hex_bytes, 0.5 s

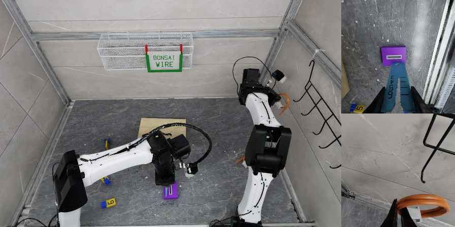R 462 615 615, 92 34 21, 29 -19 -94, 7. L -21 741 299, 8 100 -4, 5 -5 -100, 38. Camera 885, -1 76 65, 100 1 0

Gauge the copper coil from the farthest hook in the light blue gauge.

800800800800800800FFF81480180881880880DFFF
